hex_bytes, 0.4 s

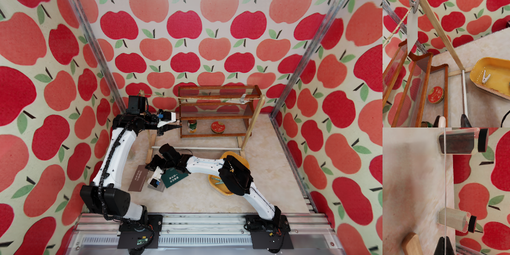R -231 781 367, -89 45 3, -44 -89 8, 1. L -52 506 437, 94 29 20, 5 45 -89, 16. Camera 882, 0 77 64, 100 -1 0

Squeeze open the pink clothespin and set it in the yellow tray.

80573885D8337EB7C7FFF7F88047FE8037FE80CE63
